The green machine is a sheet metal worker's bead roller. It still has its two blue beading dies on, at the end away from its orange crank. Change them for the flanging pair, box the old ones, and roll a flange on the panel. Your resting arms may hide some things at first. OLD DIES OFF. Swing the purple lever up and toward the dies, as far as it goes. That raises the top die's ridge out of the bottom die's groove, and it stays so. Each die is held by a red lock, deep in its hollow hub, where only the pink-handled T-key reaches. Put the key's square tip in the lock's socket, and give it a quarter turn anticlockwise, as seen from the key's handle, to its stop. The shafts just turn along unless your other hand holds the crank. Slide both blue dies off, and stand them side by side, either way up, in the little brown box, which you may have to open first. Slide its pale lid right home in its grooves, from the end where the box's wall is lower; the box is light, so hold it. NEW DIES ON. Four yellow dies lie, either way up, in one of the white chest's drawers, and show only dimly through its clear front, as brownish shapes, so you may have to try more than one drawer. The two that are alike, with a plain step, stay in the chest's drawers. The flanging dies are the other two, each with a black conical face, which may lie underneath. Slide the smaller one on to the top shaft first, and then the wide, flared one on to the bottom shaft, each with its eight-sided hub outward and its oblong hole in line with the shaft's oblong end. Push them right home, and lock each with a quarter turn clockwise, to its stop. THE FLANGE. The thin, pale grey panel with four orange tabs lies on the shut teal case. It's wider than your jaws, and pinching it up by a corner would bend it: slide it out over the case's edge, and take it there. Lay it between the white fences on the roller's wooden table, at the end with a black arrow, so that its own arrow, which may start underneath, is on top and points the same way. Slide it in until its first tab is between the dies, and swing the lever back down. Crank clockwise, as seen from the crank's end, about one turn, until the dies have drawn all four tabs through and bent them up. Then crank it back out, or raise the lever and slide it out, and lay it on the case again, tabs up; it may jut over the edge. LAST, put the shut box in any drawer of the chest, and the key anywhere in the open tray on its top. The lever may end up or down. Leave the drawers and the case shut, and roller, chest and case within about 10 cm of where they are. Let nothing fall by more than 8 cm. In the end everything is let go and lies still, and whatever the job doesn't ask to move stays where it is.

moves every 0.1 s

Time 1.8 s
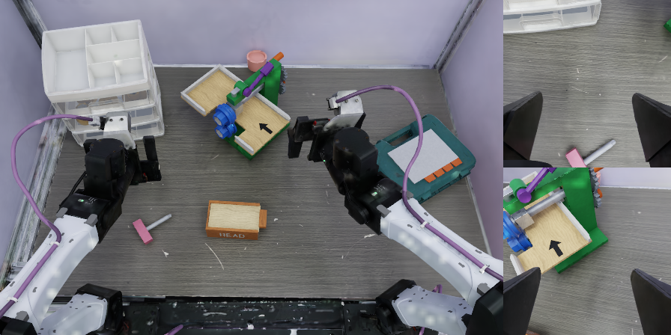C560 R532683378476521595597515522088 L434704370497548588600496505089

R497498507495500504460 L499505493500506500494
R495496514491500508460 L499510487501513501494
R491493522486501513462 L498515480501520501500
R490489526483502517488 L500513478503525501500
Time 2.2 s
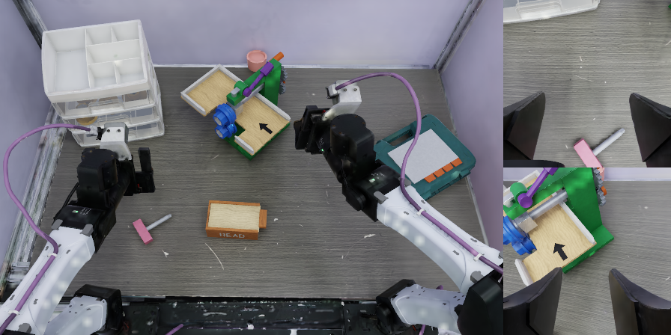C560 R530683382474527593596522520043 L431709365504550587600497498083

R489490526481501519492 L505510479504529500500
R488493524480501519500 L508512478504531500500
R488496522479500519500 L510513477504533501500
R487498520478500519500 L511515475504534501500
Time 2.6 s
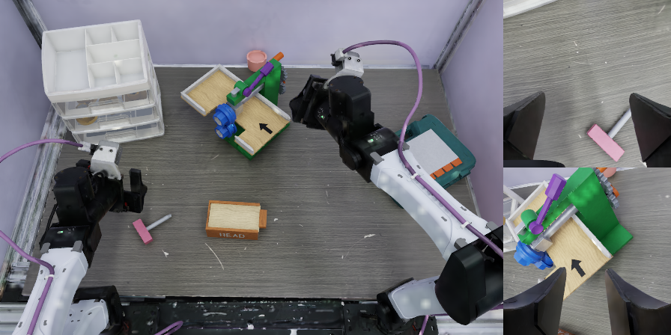C560 R527679392471539587591541513039 L429714359522548585597497476083

R487497520478500520500 L513515473504535501500
R487496520478501520500 L513516472504536500500
R487495520478501520500 L514516471504536500500
R487495520477500520500 L514517469503537499500
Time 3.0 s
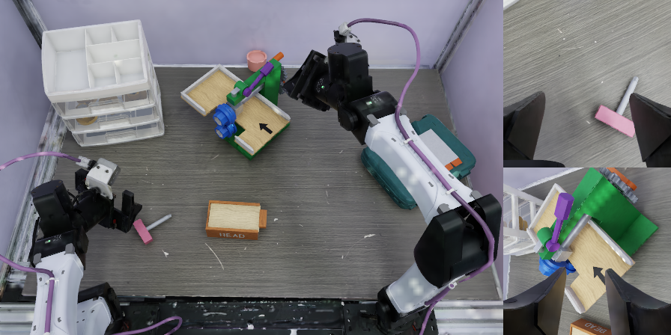C560 R523677401464549579582558502039 L428719352541547578588501453083

R488495519477500520500 L515519467502537498500
R489495518477501519500 L514518466503536498500
R487499517479501517500 L514512472506534497500
R487502515481500515500 L514506479509530497500
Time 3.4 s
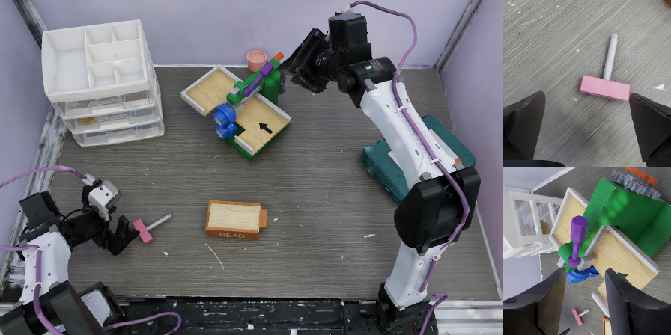C560 R519675410456556570571570489039 L428729343561552560571497430083

R488505510485500512500 L514502485510524497500
R491508507489500508500 L514499493510516497500
R494507505493501505500 L512496500509510497500
R495503506496501503500 L511496504508505496500
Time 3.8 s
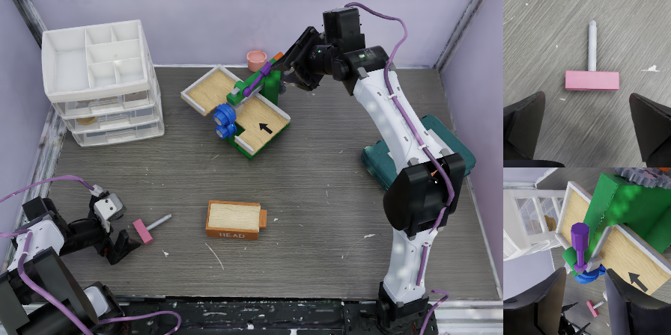C560 R516679412452560564566573482039 L430733340569551551559500420083

R495501507 L511499504505503494500
R494501507 L512501504504502494500
R494502507 L512501504503502493500
R495502507 L512501504502501493500
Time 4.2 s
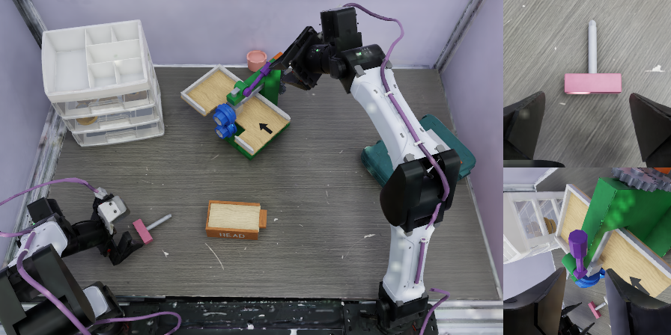C560 R516680414452561563565573480039 L431736340570551551558503418083

R496500507 L511499503502501493500
R497499505 L510497502501501493500
R497496504 L509495502501501493500
R497495504 L509494501501500493500
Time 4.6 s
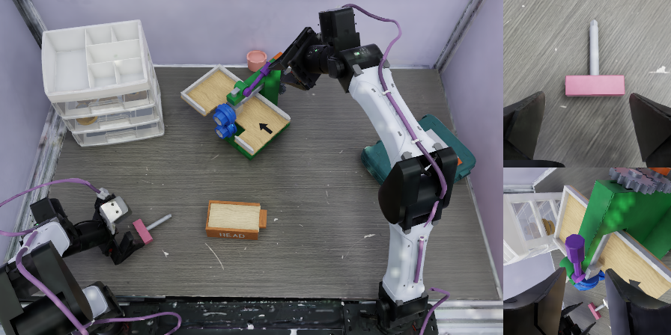C560 R516681415452561563565573479039 L431737341570550551558504418083

R497495504 L509493500501500492500
R497495503 L509493499501501492500
R497496503 L508493499501501493500
R498496503 L506495499500501495500
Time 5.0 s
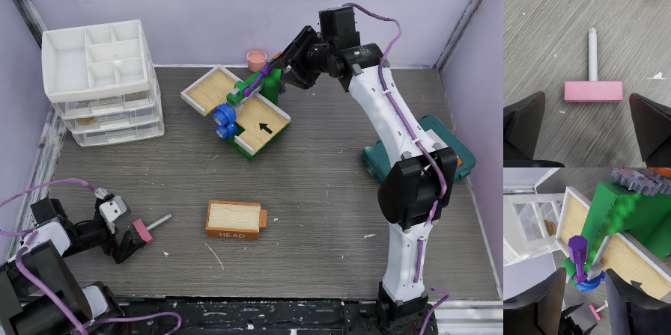C560 R515681415452561563565573479039 L432736341572547552558502418083

R498497502 L504497499
R498498501 L502499499
hold
hold
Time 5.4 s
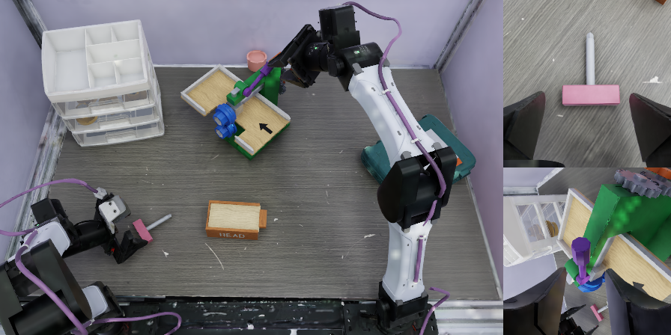C560 R515680416452560564565574479039 L433735341573545552557501418083

hold
hold
hold
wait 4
R495504504 L503505502
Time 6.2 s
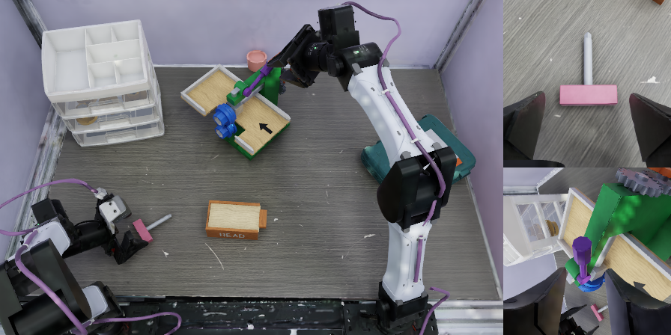C560 R515680416452560564565574480039 L434735341573545551557500418083

R490507509 L507511503
R487511513500499500500 L508516504
R486512514 L507519503
R490512513 L503518505500497502500
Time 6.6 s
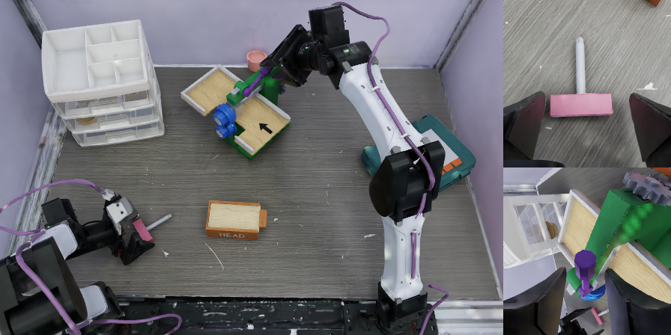C560 R510684419450561562565573480039 L437738341575544549555498417083

R492509512 L500517507501497503500
R496503508 L498513506501497503500
R499499506 L496509505501497503500
R501497503 L495506503501497503500
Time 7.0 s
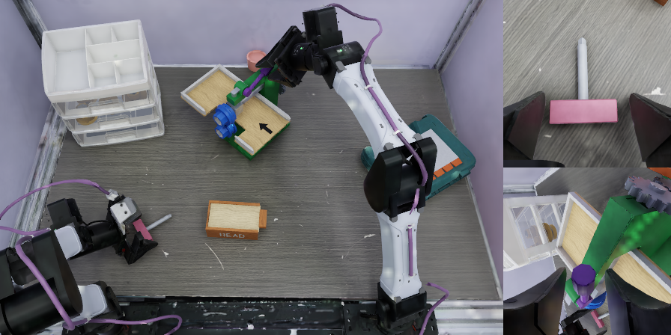C560 R508686421450561562565574480039 L438741343575544550556499417083

R502497503 L496506501500498503500
R502498503502501500491 L497506499500498503490
R502498503502501500491 L497506498499498503490
R502499502501501500493 L498506498499498502493
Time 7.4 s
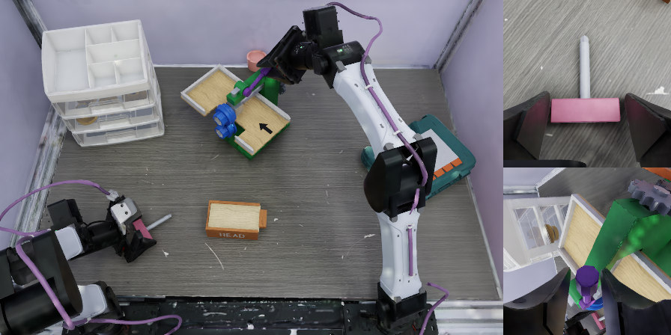C560 R508685422450560563564574481030 L438742343574545551557500418074

R502500501 L498503500
R502501500 L498501501
hold
R501501499500501500480 L499501499500500501477
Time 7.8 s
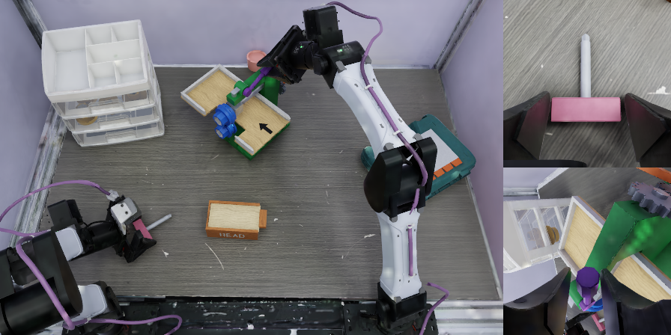C560 R509685422450559563565574481027 L437742343573545551557500418070

R501501499500500500480 L499501499500500501477
R501501499500500500486 L499501499501500501484
R500500499500500500491 L499501499500500501489
R500500499500500500490 L499501499500500501489
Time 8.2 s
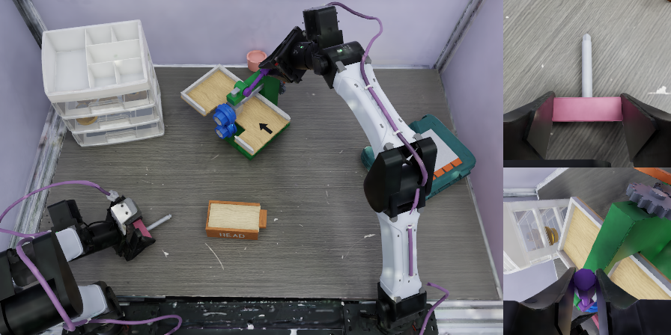C560 R509685422451560563565574481020 L437742343573545551558500418064

R500500499500500500490 L500501499500500501489
R499495498505500496490
R498491496510500491490
R497486495515500486490 L500491499
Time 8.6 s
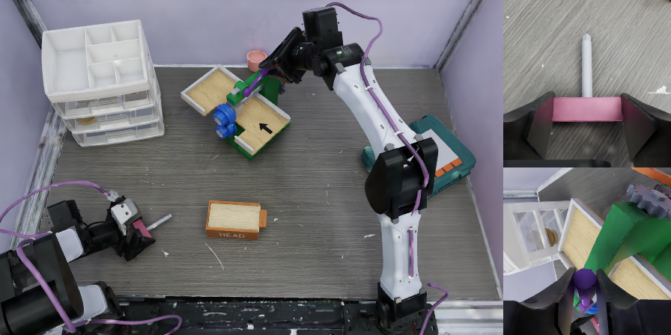C560 R509685422452558566566573483020 L437742343573545552558501418064

R496482493519500481490 L500481499
R494481492521500478490 L500472500
R493480490521500477490 L502464502
R492481489522500477490 L502471503499501497490
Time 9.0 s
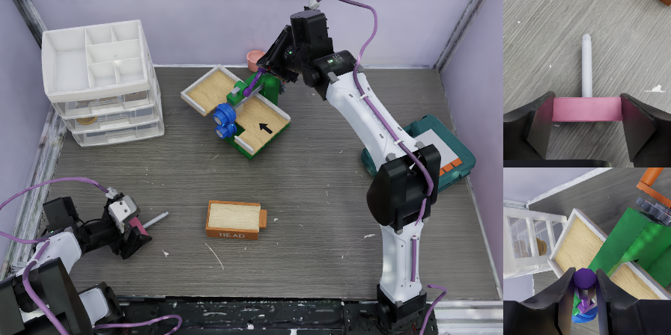C560 R507681420463552577578563494020 L436736343570548553559504419064

R492481489521499477490 L504481500498502496490
R490483488521499477490 L505490498497502495490
R490484487520499477490 L505492500499502495490
R489485486521499477490 L503490504501501496490
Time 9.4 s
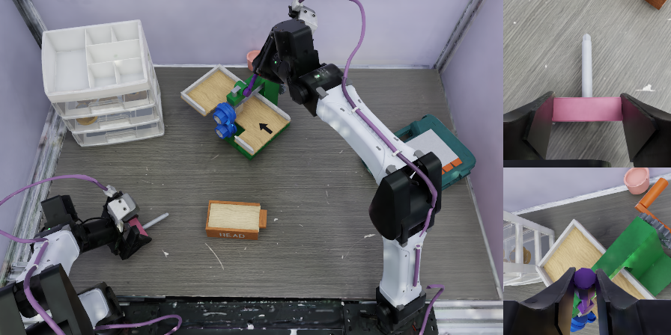C560 R505676418473542587589546505020 L437735341571549551558500419064

R488486485521499477490 L502489506502501497490
R488488485520499477490 L502489506502501497490
R487489484519499478490 L503491504502501497490
R487491484519499478490 L504495501501501496490
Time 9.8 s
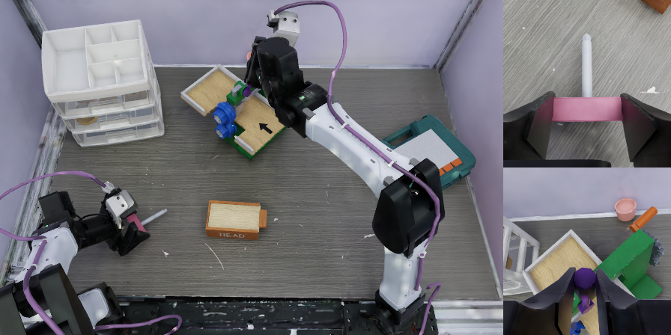C560 R501673414480527594596526513020 L436733343571548552558502419064

R486492484519500478490 L504497499501501497490
R486494483519500477490 L504498499
R486495483519500478490 L502499499
R485496483519500478490
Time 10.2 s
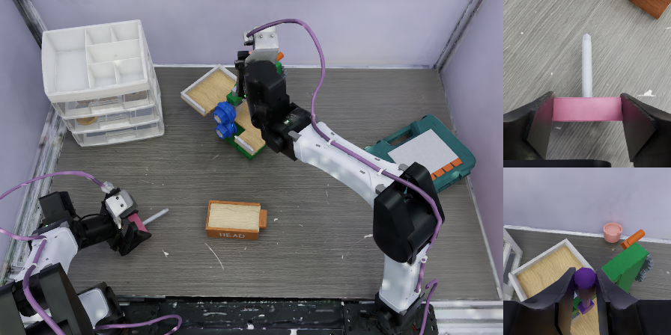C560 R498672410484510598599503516020 L437732343573546551557501418064

R485498483518500478490
R485500483518500478490
R485501484518501478490
R488501487514501483490
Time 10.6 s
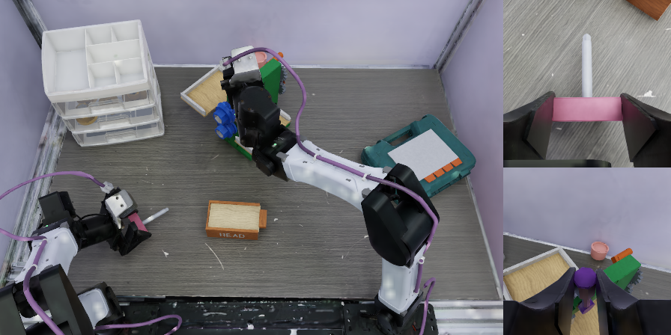C560 R494672406484495598597483515020 L437732343573545552557502418064

R489502488512502484490
R489503489511502485490 L500502499
R489503489511502485490 L500502499
R490502491509502487490 L500502499
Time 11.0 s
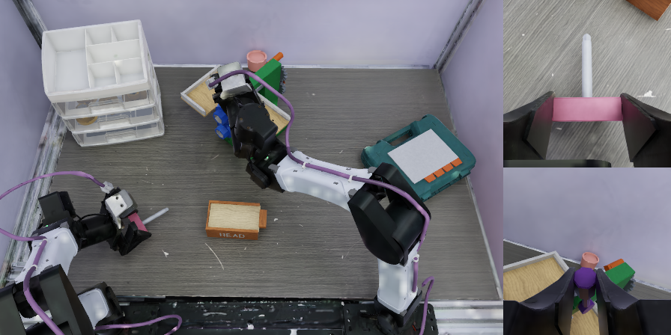C560 R492673404483485597595470512020 L437732343573545552557502418064

R490503491509502488490 L500502499
R490504491509502488490
R490504491510501487490
R491503492508501489490
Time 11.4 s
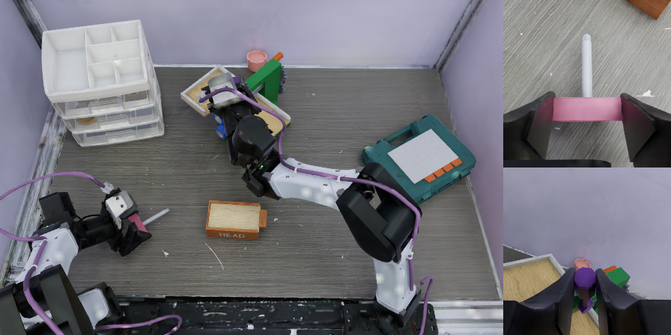C560 R491673403482478596592461509020 L437732342573545551557501418064

R492503494505501492490
R494502495503501494490
R495501496501501495490
R495501496501501496490
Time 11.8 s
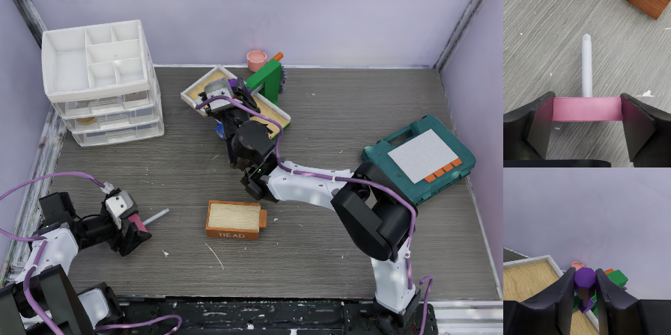C560 R490674402481476595591459508020 L437732342573545551557501418064

R495501497501501496490
R495501497501501496490
R495501497501501496490
R495501497500501496490
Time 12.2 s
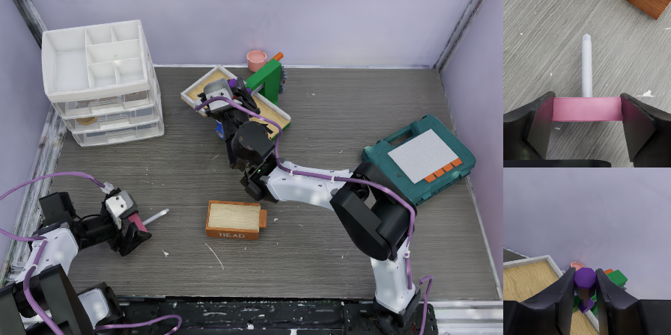C560 R490674402481475595590458507020 L437732343573545551557501418064

R496501497500501497490
R496501497500501497490
R496501497500501497490
R496501497500500497490
R496501498500500497490
R496501498500500497490
R496501497500500497490
R496501497500500497490
R496501497500500497490
R496501497500500497490
R496501497500500497490
R496501497500500497490
R496501498500501497490
R496501497500500497490
R496501497500500497490
R496501497500500497490
R496501497500500497514 L506491508504499504490
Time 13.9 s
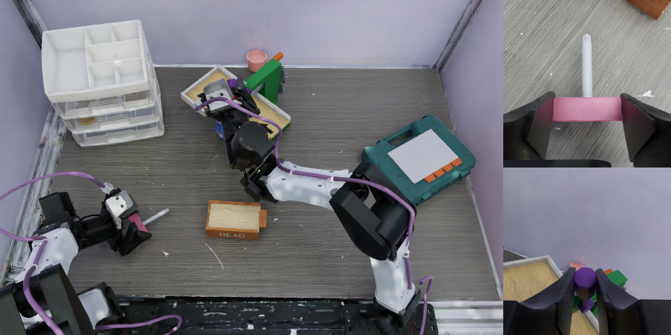C560 R490674402481475595590458507020 L437732343573546551557501418064

R496501498500500497505 L513482516508497508490
R496501498500500497516 L518473524513495512490
R499502502499500499508 L516467532516492514490
R500502504499499500508 L506476529511489510490
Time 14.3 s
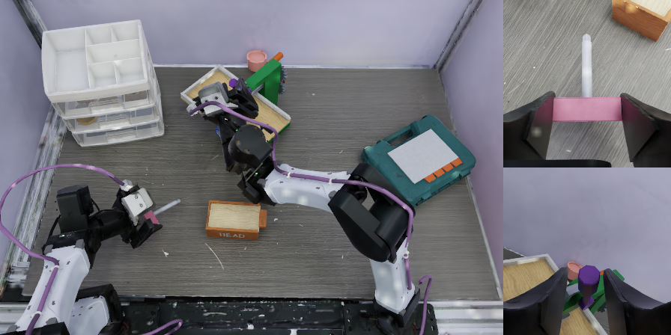C560 R489673400482475595589455505036 L446724346570545555552519417064

R502506492 L504476532511487510490
R504509480 L504474535512486511490
R505509478 L502473532513488510490
R512498473499498505500 L504463537517488511490
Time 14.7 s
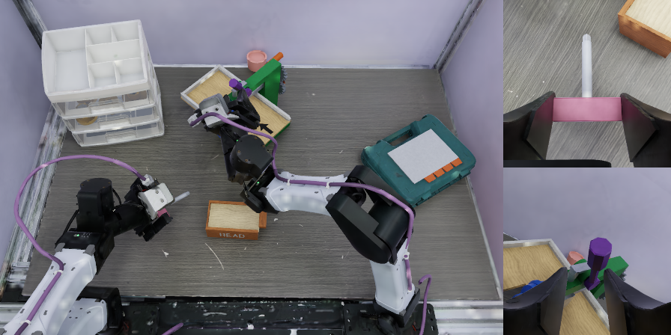C560 R490680396480479596587451508036 L450723350564549559553527420064

R518487470500496510500 L503455543521486512490
R521481476501497511500 L503457540519488511490
R527477479501495516500 L506454541521489511490
R529480480500493518500 L505453543521487512490
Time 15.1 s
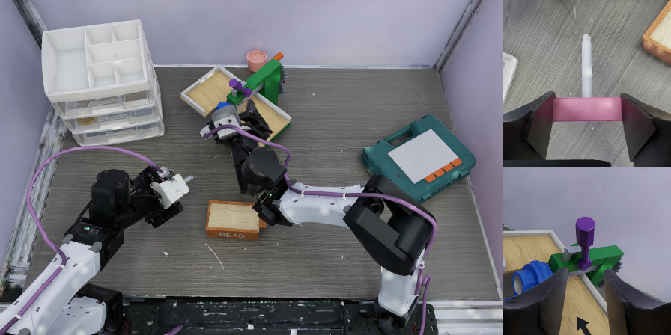C560 R495679389478480595589456511036 L454716357555549568553543426064

R525489484499493515500 L503457538520488509490
R525490483498492516500 L508451539522489510490
R527492484497492517500 L505448541524488511490
R524497487497493514500 L504449537522489509490
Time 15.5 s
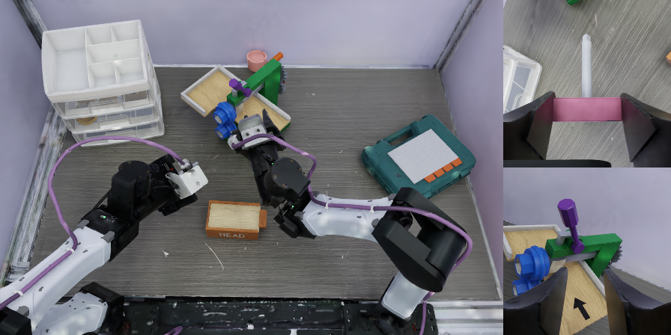C560 R503679382474480594592466518036 L459712364546549574549555433064

R526498484496493515500 L509449538522491508490
R525502482496491515500 L509453539521491506490
R529513477493490515500 L515460541517492505490
R531514476492490516500 L520464542515494502490
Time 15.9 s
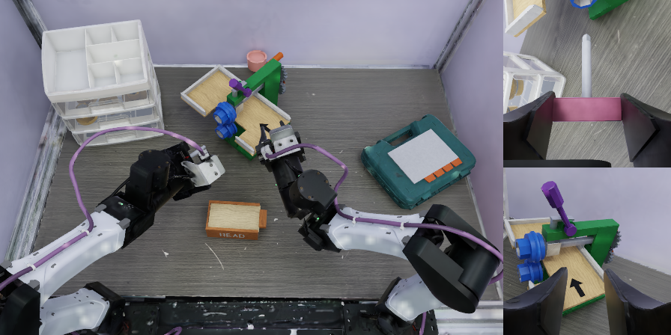C560 R512681376470481593594478526036 L464708372540546579545565439064

R529513484490491520500 L513465533514494499490
R528515492488491522500 L505466524513494497490
R523512511485493522500 L500466516512495497490
R518510524484494522500 L500466514512496497490
